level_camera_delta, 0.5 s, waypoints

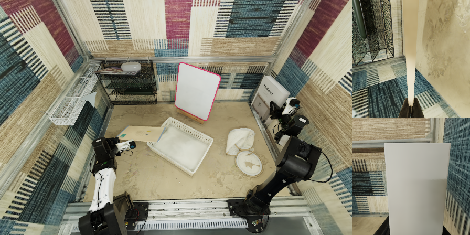R 564 610 594, -6 -12 99, 100 2 6, 44. L -336 718 425, -10 47 88, 4 88 -47, 4. Camera 880, -1 78 63, 100 1 0

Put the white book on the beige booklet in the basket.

R363423447470502457456 L698485533493546509496
